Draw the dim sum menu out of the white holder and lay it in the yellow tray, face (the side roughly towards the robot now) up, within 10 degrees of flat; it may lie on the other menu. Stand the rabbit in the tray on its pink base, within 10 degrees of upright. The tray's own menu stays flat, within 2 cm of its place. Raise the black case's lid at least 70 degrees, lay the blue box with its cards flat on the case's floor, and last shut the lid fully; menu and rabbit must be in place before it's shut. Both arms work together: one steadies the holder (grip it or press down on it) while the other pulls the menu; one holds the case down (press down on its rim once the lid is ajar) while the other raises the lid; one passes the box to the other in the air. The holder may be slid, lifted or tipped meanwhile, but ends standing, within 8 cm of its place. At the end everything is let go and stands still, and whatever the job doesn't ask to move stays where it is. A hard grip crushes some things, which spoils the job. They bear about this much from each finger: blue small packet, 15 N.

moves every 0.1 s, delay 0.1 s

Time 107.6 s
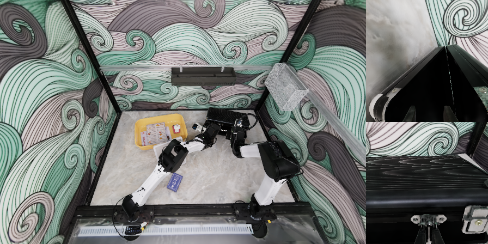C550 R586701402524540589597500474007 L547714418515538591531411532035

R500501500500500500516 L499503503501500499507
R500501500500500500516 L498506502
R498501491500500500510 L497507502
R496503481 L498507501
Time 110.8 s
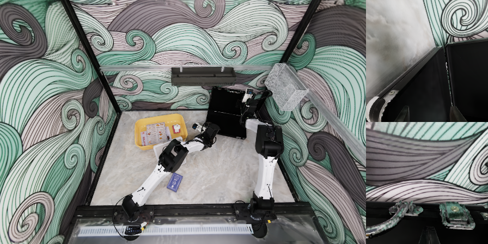C550 R607672454516501599599501484000 L547713419517536592530409530041

R496518471493500500500 L496469484
R494508458495500500500 L494458471
R494487460 L495454455500502500500
R496472468505501499500 L499450446501504499500
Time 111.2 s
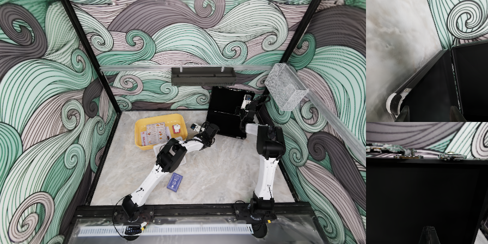C550 R606683445516512598599500484000 L541713413512544589538415537041

R498474482506501499500 L511446441501511501506
R498486491503500499500 L520432443502517500506
R498495497 L522425447502522501508
R498499498 L519430447500526503505
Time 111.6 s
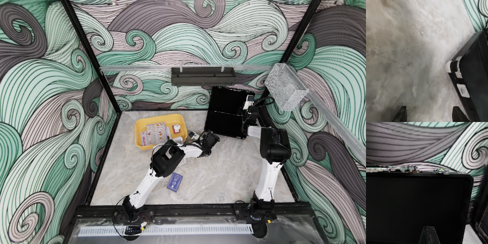C550 R605676440516506599599501484000 L536717389510562577562435544049

R498499498 L515440443498528505508
R498499498 L512449439497530506506
R499499498 L507452437496531506508
R498498499 L504453436497532506506
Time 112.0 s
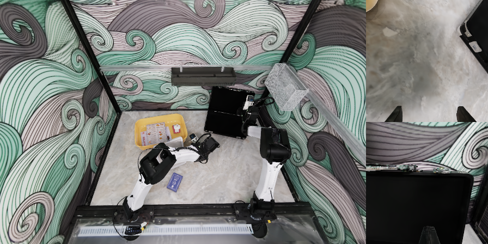C550 R605676439516507599599500484000 L531714369514577563585458532059

R498498499 L499453439497533505508
L495455441498534504506
L488460445498535504509
R500503500 L482465448499535504506
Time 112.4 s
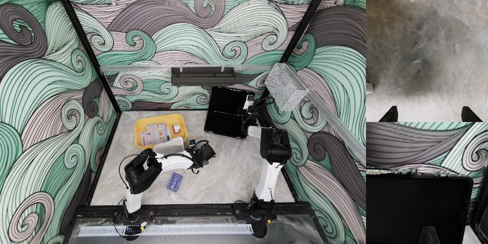C550 R605675439515506599599500485000 L522711350514587548597479510068

R501504500 L475472457500534504509
R500503500 L470478464501534503506
L467486476502529501508
L467492487502525499505
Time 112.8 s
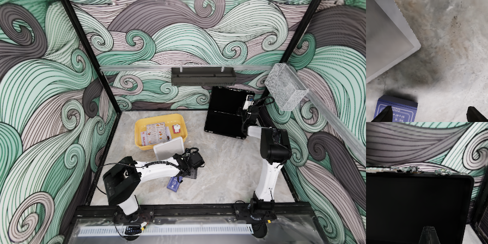C550 R605676439515507599599500485000 L500713330507595532597501475080

L480492500504518495505
L494490507506513491500
L515483512509509487500
L527479516510505484500
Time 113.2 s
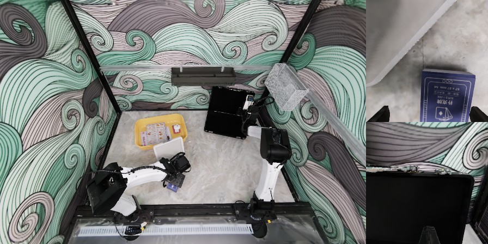C550 R605676439515507599599500485000 L486718325500597524592510462084

L534475519511502481500
L535475519511500481500
L535475519511500481500
L535475519511499480500
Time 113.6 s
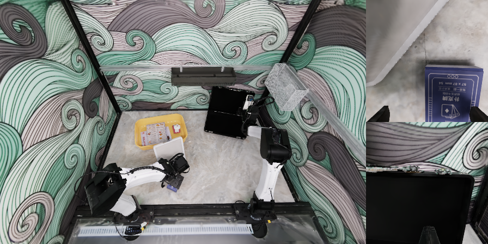C550 R605676439515507599599500485000 L485718325499597524590511459084

L534477519510499482500
L530481517509499485500
L524487514507499489500
L519491511505499491500
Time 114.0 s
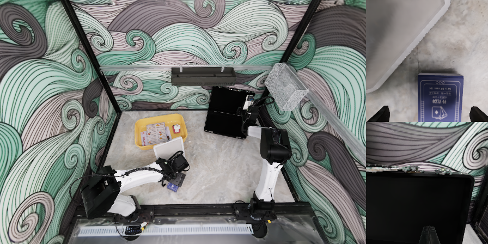C550 R605676439515507599599500485000 L489714327508595529591504459084

L513493508504499493500
L509495506503499495500
L505496503502500497500
L502498502
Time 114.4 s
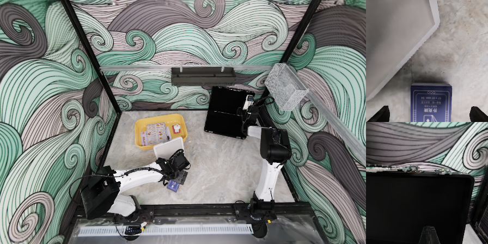C550 R605676439515507599599500485000 L492712330514593533592500460084

hold
hold
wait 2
L499510498
L499520496500502501500
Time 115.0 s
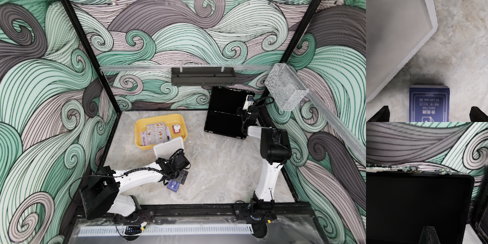C550 R605676439515507599599500485000 L493712330516593533592499460084

L498527496
L495534495498502503500
L496533496498502503500
L498531496
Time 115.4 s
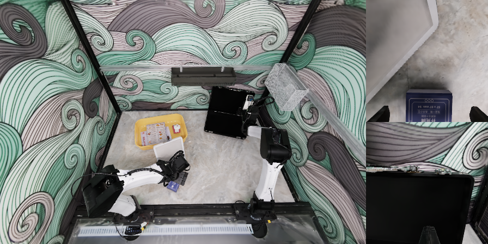C550 R605676439515507599599500485000 L493717330516593534592498460084

L498523497
L497516497
L497511496499502502495
L495511495499502503495
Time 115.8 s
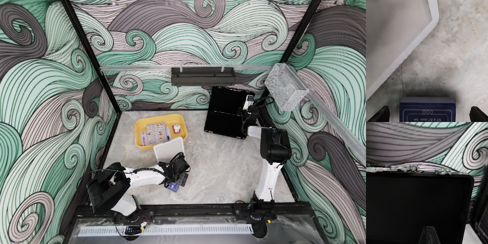C550 R605676439515507599599500485000 L494721331518592534592498460083

L493512494498501503495
L492512494498501504495
L493511494498501504495
L496506496499501503495
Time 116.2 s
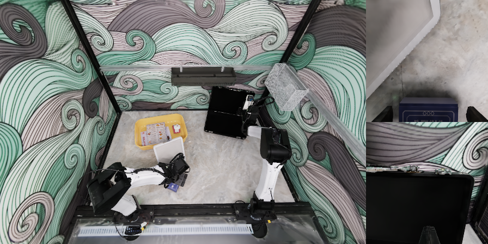C550 R605676439515507599599500485000 L493723330516593533591499460075

L498503498500501501495
L499501499500501501495
L499500500500500500495
L500499501500500500495
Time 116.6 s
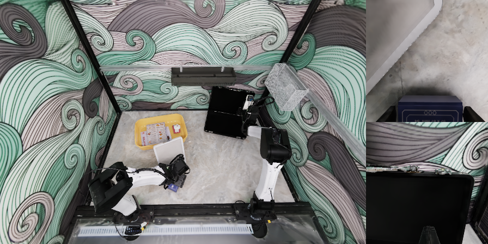C550 R605676439515507599599500485000 L493724329515593533591499459069

L500499501500500500495
L500499501500500500495
L500499501500500500495
L500499501500500500495
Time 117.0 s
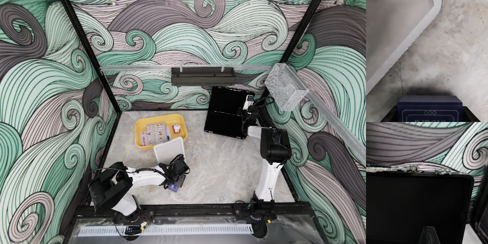C550 R605676439515507599599500485000 L493724329515593533591500458062

hold
hold
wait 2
R498493490496502500514 L500488500500499500495
R495486481491503499507 L501477500500499500495
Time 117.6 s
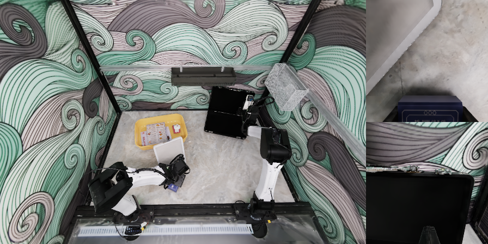C550 R605676439516507598599500484003 L493724329515593532591500458059

R488476460484503497506 L510460504500494498495
R483464445481503495500 L521447509501489496508
R481469431479503493512 L535441517501482492500
R481483426476502491509 L541441520500476491500
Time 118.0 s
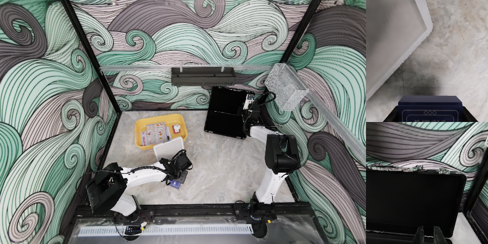C550 R600666427517518597598496483013 L498712332516593533592497462059

R482506422473501490513 L541448526498473489500
R483520421471500489509 L540452529497472488500
R482527419472498488512 L538454534496472485500
R482526418474496487508 L538453540495472482500
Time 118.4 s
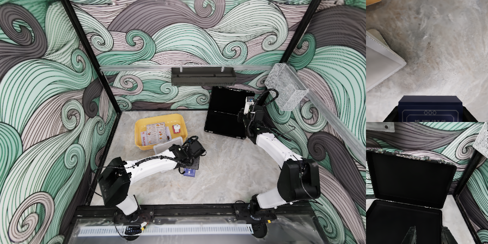C550 R592659403518533593598484486029 L514694341522590537597484482059

R483527418477493486513 L535456546494472479500
R483529419479492485509 L531459551493472477500
R482534421482489484513 L522470543492476480500
R480538423484486483508 L517478534492481483500
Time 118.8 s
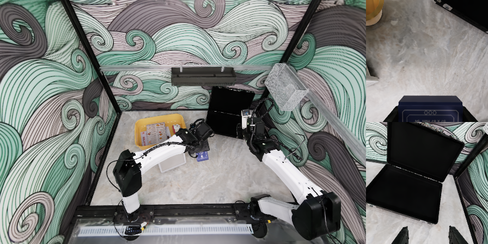C550 R582664375513546588595470502047 L527678359531585542592461511059

R476543428488482482512 L509489517493488489500
R471544434491479481508 L506495507495493493500
R460540446499476483513 L503498501497496496500
R451534457505475485509 L503497502499497496500
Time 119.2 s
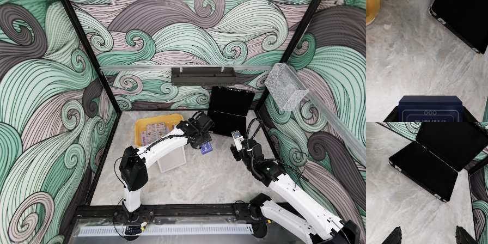C550 R569676352497550586585456529063 L528677363533585540587456520059

R443519469513480492513 L503496503500497497500
R437499479521485500509 L503496503500498497500
R438479486525496511512 L503496503500498497500
R441465488526505519508 L503496503
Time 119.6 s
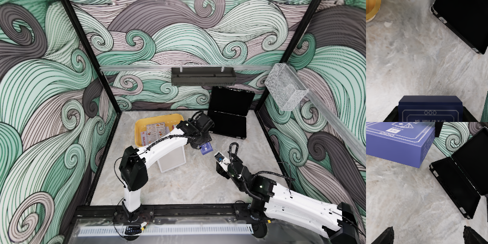C550 R550684340477543587570445546077 L528677363534585540587455522059

R456460492523512524507 L503497503
R471460495519516526500 L502497503
R490463501513516523500 L501499503
R499468504508513519500 L501499502
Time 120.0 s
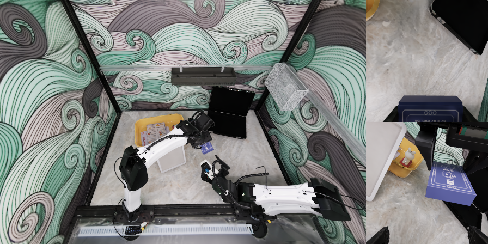C550 R533679335475521594578446533085 L529676363535585541586454523059

R502475504505509513500
R502483503503506509500
R500488502502503506500
R499490502501502504500
